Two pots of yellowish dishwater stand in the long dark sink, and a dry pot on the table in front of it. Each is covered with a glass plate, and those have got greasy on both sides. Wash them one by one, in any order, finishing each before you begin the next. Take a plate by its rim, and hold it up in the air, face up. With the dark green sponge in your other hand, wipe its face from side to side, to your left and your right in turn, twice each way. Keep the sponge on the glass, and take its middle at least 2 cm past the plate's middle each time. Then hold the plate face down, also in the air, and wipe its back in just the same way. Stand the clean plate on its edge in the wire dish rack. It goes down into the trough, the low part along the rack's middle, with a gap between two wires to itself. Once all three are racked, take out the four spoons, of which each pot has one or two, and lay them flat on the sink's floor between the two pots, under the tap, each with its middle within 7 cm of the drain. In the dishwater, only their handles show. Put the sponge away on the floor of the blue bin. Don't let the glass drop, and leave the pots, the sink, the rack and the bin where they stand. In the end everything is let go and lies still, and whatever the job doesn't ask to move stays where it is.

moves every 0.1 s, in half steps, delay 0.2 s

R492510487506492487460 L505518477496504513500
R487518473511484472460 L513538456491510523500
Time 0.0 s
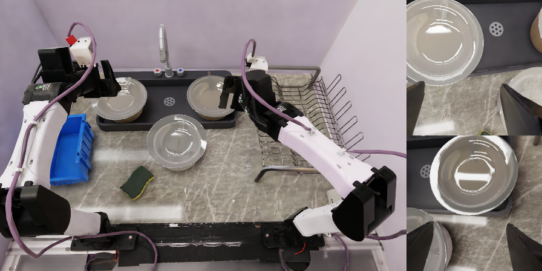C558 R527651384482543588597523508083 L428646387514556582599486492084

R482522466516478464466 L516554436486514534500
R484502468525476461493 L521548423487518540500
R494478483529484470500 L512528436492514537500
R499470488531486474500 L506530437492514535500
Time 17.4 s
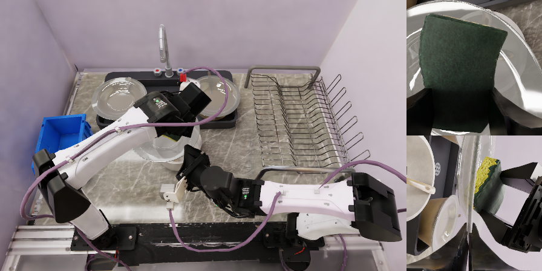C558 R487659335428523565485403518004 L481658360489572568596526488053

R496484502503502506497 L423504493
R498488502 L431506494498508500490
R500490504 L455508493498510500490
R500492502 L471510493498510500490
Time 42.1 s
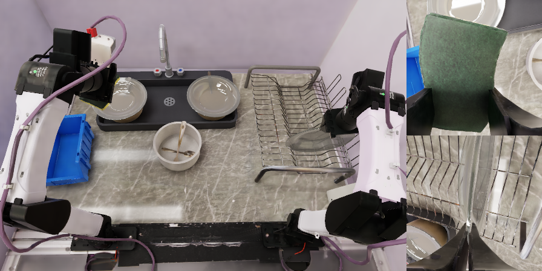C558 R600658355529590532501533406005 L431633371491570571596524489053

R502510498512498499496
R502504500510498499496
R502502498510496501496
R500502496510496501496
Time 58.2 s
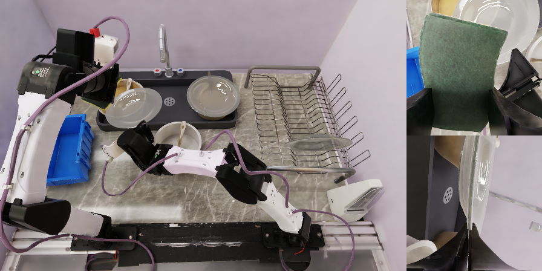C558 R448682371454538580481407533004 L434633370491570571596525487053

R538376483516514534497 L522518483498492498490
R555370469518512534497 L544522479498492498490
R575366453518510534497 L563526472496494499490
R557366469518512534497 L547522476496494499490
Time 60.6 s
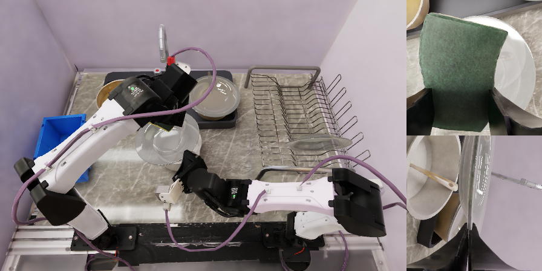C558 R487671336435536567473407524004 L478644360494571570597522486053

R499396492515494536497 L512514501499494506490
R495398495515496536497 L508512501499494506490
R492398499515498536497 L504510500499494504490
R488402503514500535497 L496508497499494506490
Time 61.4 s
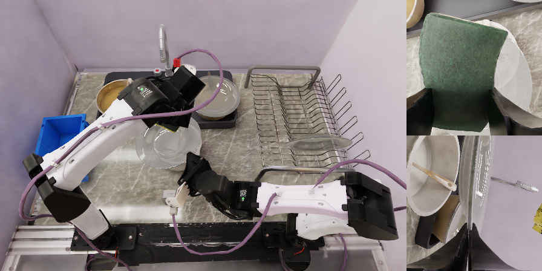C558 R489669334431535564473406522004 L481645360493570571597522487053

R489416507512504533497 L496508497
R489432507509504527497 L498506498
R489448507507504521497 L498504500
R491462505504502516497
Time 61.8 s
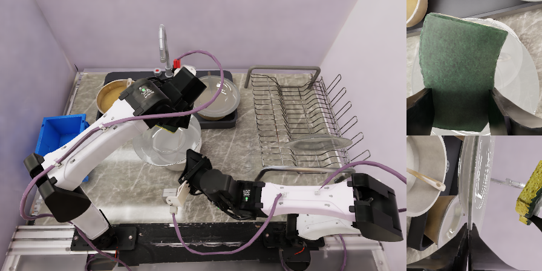C558 R489663334429528564480404519004 L480646360491570570596524489053

R490470503501502512497
R492480501501500508497
R494492501
R498504498
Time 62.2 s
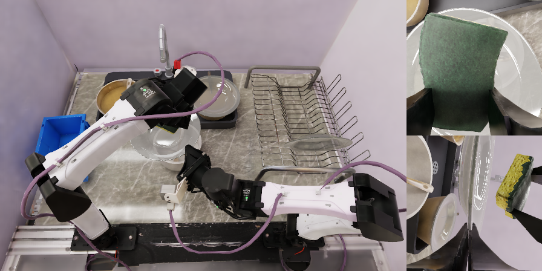C558 R488658334428521566487402516004 L480646360490570570596525489053

R498512498
R500512498
R500512498
R500512498
R500512498
R500512498
R500512498
R500510498
R500510498 L508520501
R500510498 L516540502
R500508498 L520556502498498498490
R498508498 L523556503
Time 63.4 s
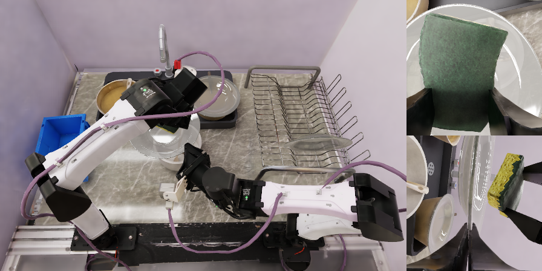C558 R488656335428519567489402516004 L480647360490571570596525489053

R498506498 L521544504503498494490
R500506500 L519540504503498494490
L508524503503500494490
R498494500 L502510502505500493490
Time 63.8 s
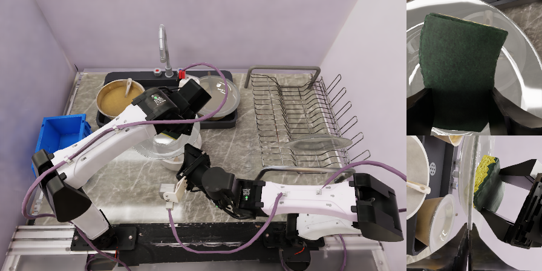C558 R488657334428521566487402517004 L482656360488572568596527489053

R498486500503500506497 L480500500505500493490
R498482500503500508497 L460496499503500494490
R498484500503500508497 L439498497
R500484502505502505497 L421498500
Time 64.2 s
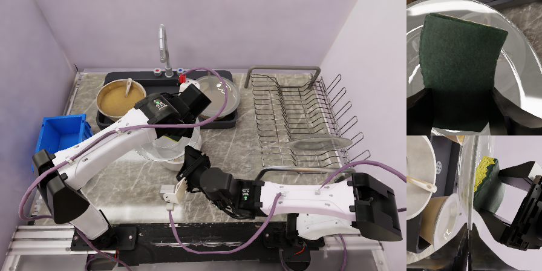C558 R488660334428524566485403518004 L482659360489571569596525490053

R503486506505504505497 L421502496
R505490505 L429504493496506502490
R505494505 L453508492496508502490
R507496505 L469512492495510505490
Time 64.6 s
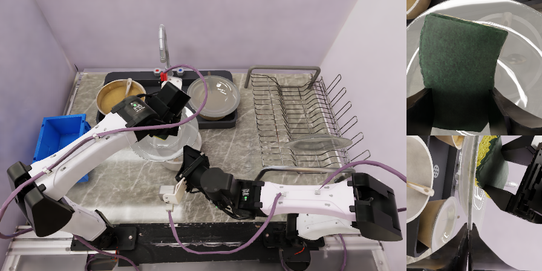C558 R487658334427522565486402517004 L470657361488570571597523494053

R506500503 L489512493495508505490
R506500503 L499512494495508505490
R506500503 L519512494494506503490
R504500503 L539512493492506503490
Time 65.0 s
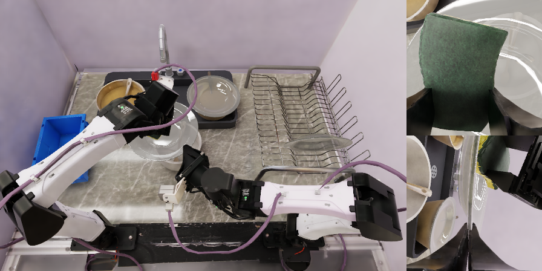C558 R487657334427521565487402517004 L466657361489569571597523493053

R504500503 L562512494492504503490
L580510494494504503490
R496496497 L580508492
R489496493498492502497 L573506491496500497490
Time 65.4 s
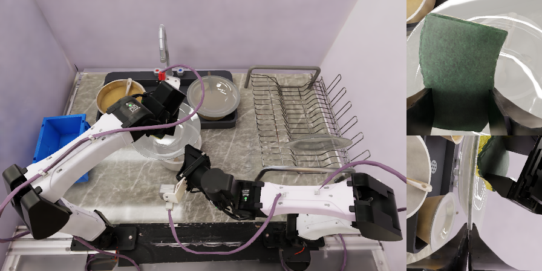C558 R488658335429521568487402516004 L471657361489570571596525490053

R489496493498492502497 L553506491495498495490
R489496493498492502497 L537508491495498495490
R489496493498492502496 L517510492495498495490
R491494493498494502497 L509510493495498495490
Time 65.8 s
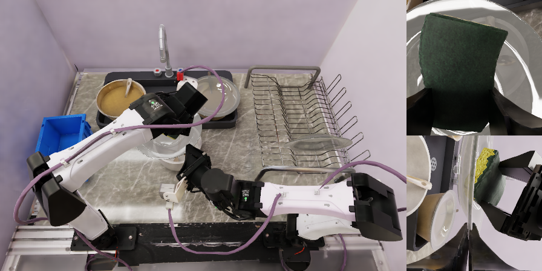C558 R489658335430521568487402516005 L481657361489569571596526489053

R494494497 L489510493495500495490
R496494497 L471510493495500495490
R500494500 L447510492495500495490
R502492502 L429508493
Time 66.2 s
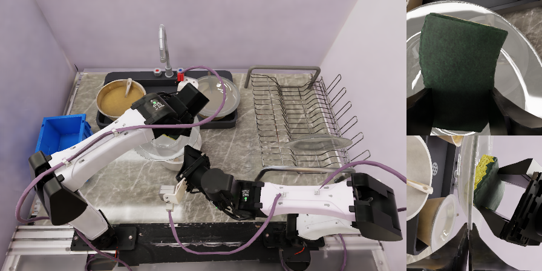C558 R487658334428521566487402517005 L480658361488570571596526490053

R505492505 L421506494
R507492507502506502496 L427506493496506502490
R507492507502506502496 L453504494496508500490
R507494507 L473506495498510500490
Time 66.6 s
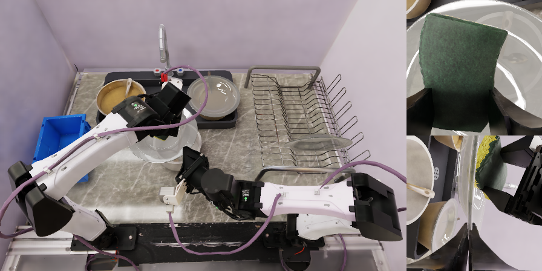C558 R486659333426521564487402517005 L470658360487570570597524493053

R507494505 L493506495498508500490
R504496503 L505506495496508500490
R504498503 L526506495496506500490
R502498502 L544506495496506500490
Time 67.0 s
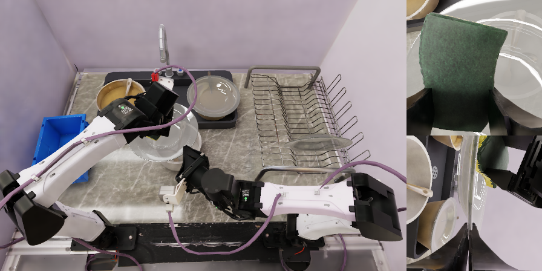C558 R487658333426520565488402517005 L466658361488570571597524493053

L566506496496504500490
L584506494494504499490
R496498497 L584506492494502497490
R491496495498494500496 L576506493496500497490
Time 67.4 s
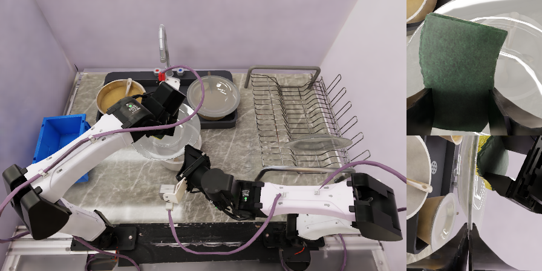C558 R488658334429521567487402516005 L471658361488569571596526491053

R491496495498494500497 L551506492496498497490
R491496495498494502496 L537506491495498495490
R491494495498494502496 L521482491495498495490
R491494495498494502496 L513456492495498495490
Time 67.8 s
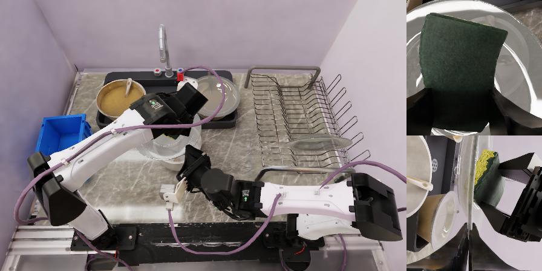C558 R488658334429521568487402517005 L481658361489570571596526489053

R496496497 L503428492
R500506498 L490416487
R504520501 L484438482494502501490
R506528501499502490496 L455468477492502503490
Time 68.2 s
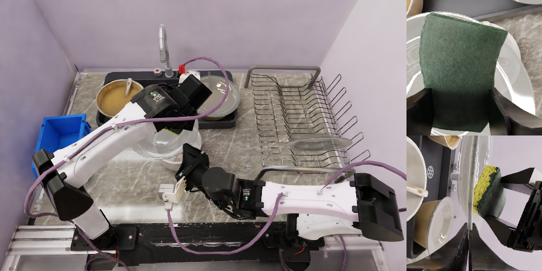C558 R487654334426518565490402516005 L483650362489569571597524491053

R506530503499502490496 L430496474489502507490
R506528503499502490496 L414502476491504507490
R506528503499502490496 L400490474494504503490
R504528501499502490496 L402482474498506498490
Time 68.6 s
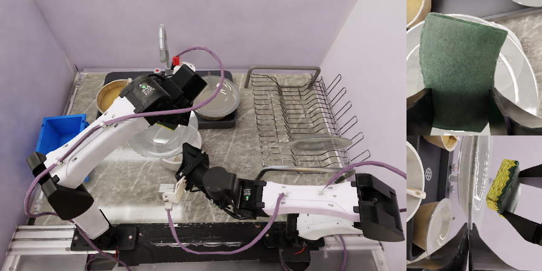C558 R486654333426517565491402516005 L478645361488570570597525492053

R506528501499502490496 L411484479500508496490
R504526501499502492496 L417490484500508498490
R506524501499502492496 L422496487500510498490
R504520501499502494496 L426496489498510498490
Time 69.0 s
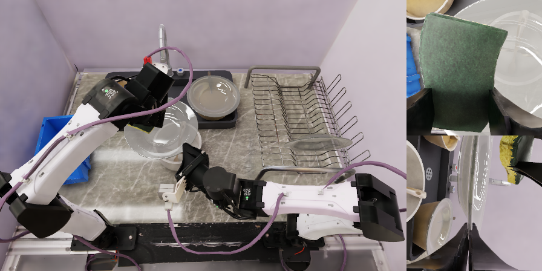C558 R486654333426518565491402516005 L461642357486571569596526494053

R504510501 L424496489500510498490
L424492489500512498490
R502494502 L426496489500512498490
R500492502505502511496 L428494489502514498490
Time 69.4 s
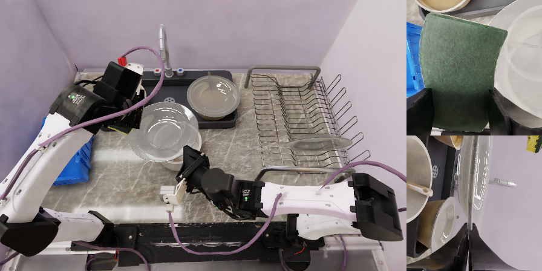C558 R487658333427521565487402517005 L446642356484571568596527495053

R500492502509504521496 L428496491502514498490
R500492502512502531496 L433496492502516498490
R496484500505502544496 L462496499502516498490
R494470499499502557496 L492498503501518496490
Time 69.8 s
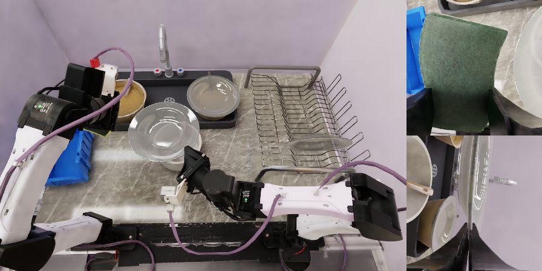C558 R488660334427519566489402515005 L431641353483572567596527496053

R492456499468504583496 L515500508501518496490
R494452497438504602496 L519500508503516496490
R496458497408504620497 L517500508503512496490
R496464497391502628497 L515500508503510496490
